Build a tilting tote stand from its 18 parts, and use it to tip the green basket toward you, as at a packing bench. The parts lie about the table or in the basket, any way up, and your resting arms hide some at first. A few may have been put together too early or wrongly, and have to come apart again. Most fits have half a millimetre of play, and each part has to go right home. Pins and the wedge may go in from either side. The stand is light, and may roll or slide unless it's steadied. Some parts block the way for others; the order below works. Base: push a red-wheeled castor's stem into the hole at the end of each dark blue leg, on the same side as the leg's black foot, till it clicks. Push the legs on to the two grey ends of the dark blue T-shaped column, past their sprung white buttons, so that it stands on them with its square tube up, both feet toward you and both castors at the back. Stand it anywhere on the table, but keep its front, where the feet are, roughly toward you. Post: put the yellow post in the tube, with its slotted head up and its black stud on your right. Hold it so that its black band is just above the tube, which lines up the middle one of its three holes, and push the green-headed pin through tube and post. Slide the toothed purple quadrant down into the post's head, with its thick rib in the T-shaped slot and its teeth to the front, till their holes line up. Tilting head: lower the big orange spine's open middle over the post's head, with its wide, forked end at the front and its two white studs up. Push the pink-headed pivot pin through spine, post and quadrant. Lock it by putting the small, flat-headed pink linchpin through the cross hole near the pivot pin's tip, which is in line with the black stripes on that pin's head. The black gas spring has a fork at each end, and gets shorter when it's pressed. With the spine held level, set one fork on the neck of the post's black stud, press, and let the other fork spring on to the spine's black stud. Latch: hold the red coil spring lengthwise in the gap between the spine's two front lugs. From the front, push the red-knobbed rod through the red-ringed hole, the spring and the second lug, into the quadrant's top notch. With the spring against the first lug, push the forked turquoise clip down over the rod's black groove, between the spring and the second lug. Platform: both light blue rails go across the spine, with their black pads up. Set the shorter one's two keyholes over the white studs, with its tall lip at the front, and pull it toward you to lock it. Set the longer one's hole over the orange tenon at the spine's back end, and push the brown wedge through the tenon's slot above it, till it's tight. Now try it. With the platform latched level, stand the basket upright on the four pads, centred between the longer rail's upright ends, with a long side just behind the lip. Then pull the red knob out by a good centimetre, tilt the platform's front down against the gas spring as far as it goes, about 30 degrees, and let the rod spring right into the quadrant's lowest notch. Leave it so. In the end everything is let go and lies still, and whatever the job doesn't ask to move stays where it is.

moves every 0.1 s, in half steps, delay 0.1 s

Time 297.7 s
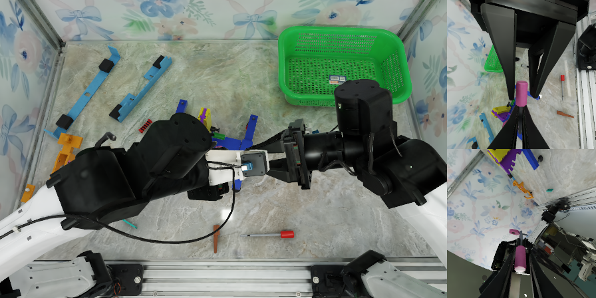C567 R511625298407537504521561424026 L507629300565565540512543410007

hold
hold
hold
hold
R500500500498500501473
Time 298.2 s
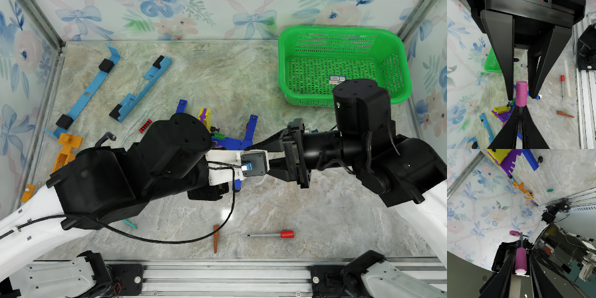C567 R511625299407537504521561424026 L507629300565565540512543410007

R500500500498500501473
R502500499500500500486
R502500499500500500486
R502500499500500500486
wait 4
L500500500500500500518
L500500500500500500518
L500500500500500500514
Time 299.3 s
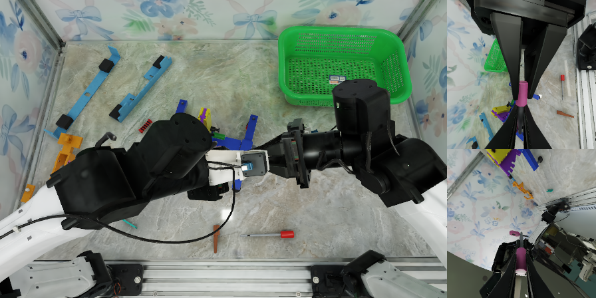C567 R511626299407537504521561423014 L507629300564565540512543410016

hold
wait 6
L481482488
L462462474
L459456472
R506514487511492507490 L455432474492512498507
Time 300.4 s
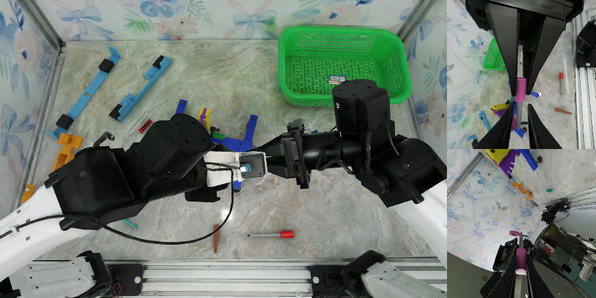C567 R511626298407537504521560423014 L505629299563567539511542410023

R510530475522486512490 L456422475483522499507
R512542462532480518490 L458428474473532498510
R509536461541476524490 L462452465465540501507
R502522466547474527490 L467486450460548499505
R497512469550474528490 L468496442456550494500
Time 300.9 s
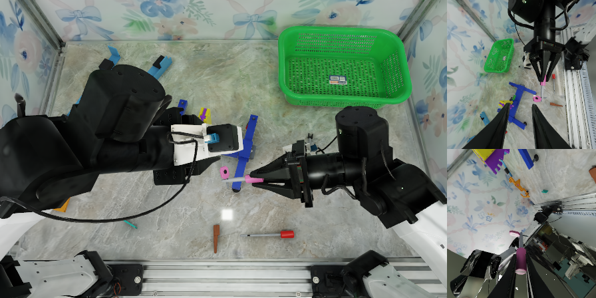C567 R514636291405532499523569432014 L498613299569567528506532406036

R491500475551474529490 L470506436457548487500
R488494477553474528490 L472506437457546480500
R485486483555478527490 L477516437459542472500
R485480491556484526490 L478530438457536465500
R486478492557490528490 L479536440463530460500
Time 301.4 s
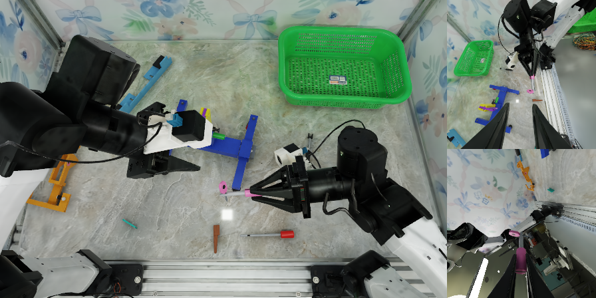C567 R513640287402520494520587454014 L491617295576565496490506401037

R487476494554492525490 L483520442473526453500
R491476496544496522490 L492496453486520455500
R488472500544496522490 L509486461493518459500
R489476497543498523490 L518486468497514464500
R490480499539498521490 L520488471498512471500
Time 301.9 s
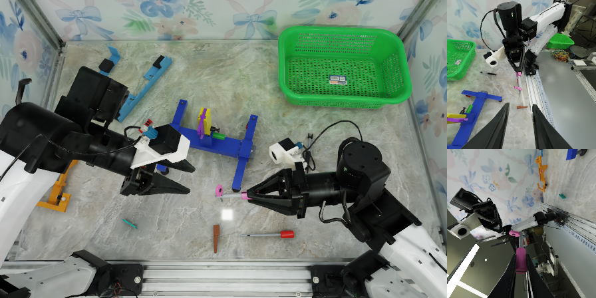C567 R512639285401509493511597478015 L487627289584549479482489402037

R488478500541500524490 L512484478500508477500
R488474503546500528490 L510476482500506481500
R483474503548500531490 L507476484500506486500
R483472503548502536490 L504478483500506488500
R483464503547502537490 L501482483498506489500
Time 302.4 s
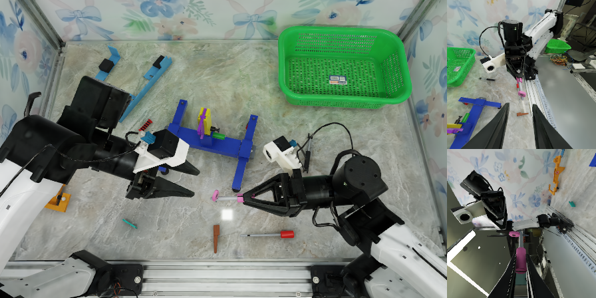C567 R510640284400499491499600499015 L489627288588543478480491402037

R485458502545502538490 L501482483497506492500
R489454502538504535490 L499486484497506492500
R496458500529504527490 L500490488498504497500
R502466499519506519490 L499494491
R503474501510506513490 L499498494
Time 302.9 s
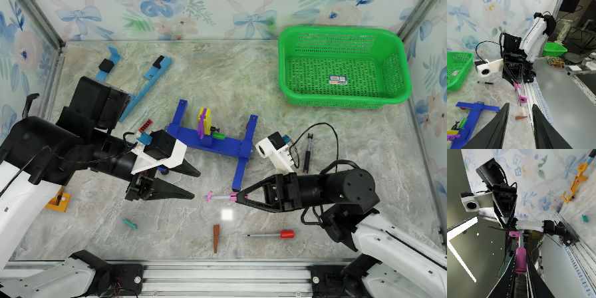C567 R507637284402486487483597519015 L489625286589539476478491403037

R500486504504504510490
R499490506501504506490
R499492506499504506490
R499496506
R499500506
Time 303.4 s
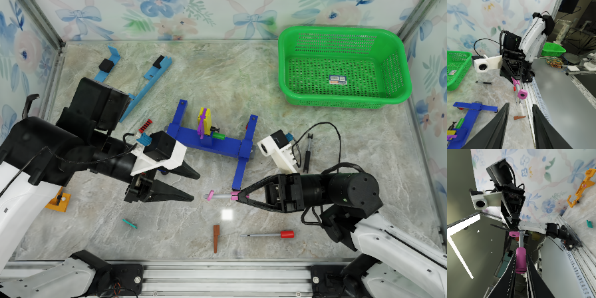C567 R507634284402482487480595523015 L489625285589539475478489403037

R499502506
hold
hold
hold
hold
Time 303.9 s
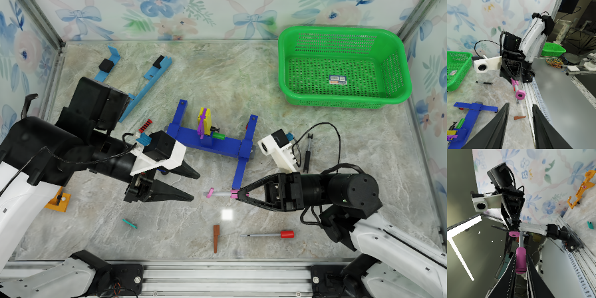C567 R507634284402481489479595522015 L489625285589539475477490403037

L509506499516502499500
L517508497532506499500
L522514498532504499500
L523520507526500500500
L521524515518498503500
L521524518511496503493
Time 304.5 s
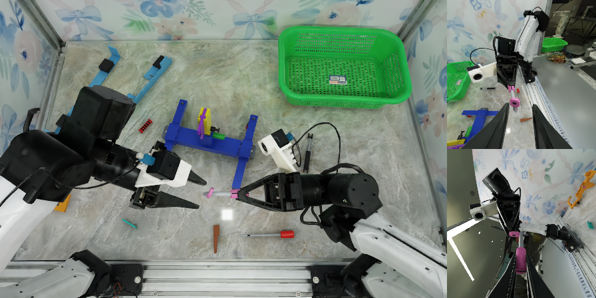C567 R507634284402481489479595522015 L492625282588540476472505404037

L520522516505494504493
L518524514500492504500
L517520513499492503500
L513516513499492503500
L507514512499494503500
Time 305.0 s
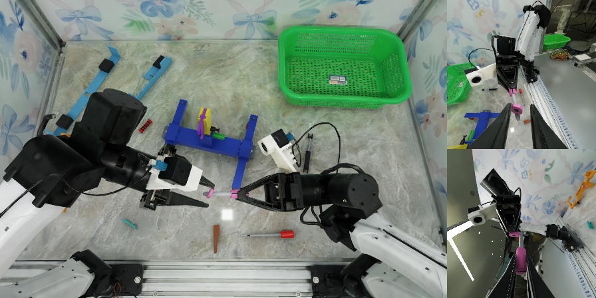C567 R507634284402481489479595522015 L495627282588542477471509405031

L504512514499494503500
L503512512499494503500
L503512512499494503500
L503512512499494503500
L501512509
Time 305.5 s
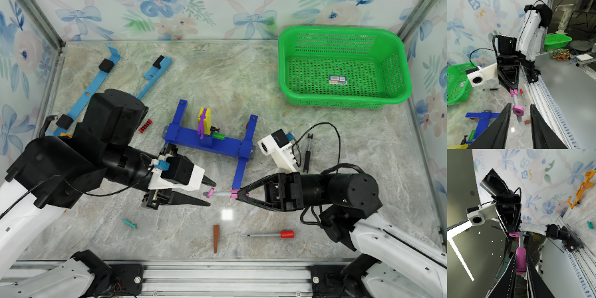C567 R507634284402481489479595522015 L496627283588542479472509404031

L501508506
L499504503
hold
hold
hold
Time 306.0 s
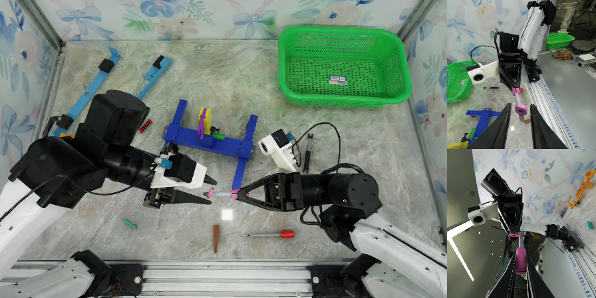C567 R507634284402481489479595522015 L496628284588543480474508404031

L500500500500500500469
L500500500500500500469
L500500500500500500485
L500500500500500500485
L500500500500500500485
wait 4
L502492499
L503484498
L505474497
